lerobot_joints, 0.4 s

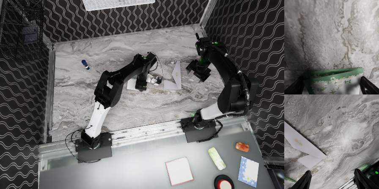R joints -4 85 69 -74 0 49, 250 -323 121, -1 0 -100, -81 -59 1, 75. L joints -48 135 109 -64 0 63, 312 -28 8, 0 0 -100, -94 34 0, 92. Camera -111 50 889, 37 -7 -93, -18 -98 0
{"right_j1.pos": -4.2, "right_j2.pos": 85.4, "right_j3.pos": 68.6, "right_j4.pos": -73.6, "right_j5.pos": -0.1, "right_j6.pos": 49.3, "right_grip.pos": 82, "left_j1.pos": -47.6, "left_j2.pos": 135.0, "left_j3.pos": 109.4, "left_j4.pos": -63.8, "left_j5.pos": 0.0, "left_j6.pos": 63.1, "left_grip.pos": 100}

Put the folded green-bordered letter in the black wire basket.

{"right_j1.pos": -4.2, "right_j2.pos": 85.4, "right_j3.pos": 68.6, "right_j4.pos": -73.6, "right_j5.pos": -0.1, "right_j6.pos": 49.3, "right_grip.pos": 81, "left_j1.pos": -46.9, "left_j2.pos": 135.9, "left_j3.pos": 109.4, "left_j4.pos": -63.6, "left_j5.pos": 0.1, "left_j6.pos": 63.3, "left_grip.pos": 92}
